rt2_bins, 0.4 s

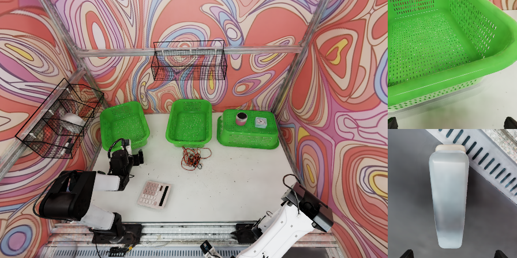R -143 -131 103, 1 -1 -100, 61 -79 1, 69. L 376 313 83, 90 12 -42, 10 -99 -8, 91. Camera -122 -52 853, 65 3 -76, 0 -100 -3

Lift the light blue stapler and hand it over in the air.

0 153 149 113 129 128 124 64 128 128 128 128 128 128 0
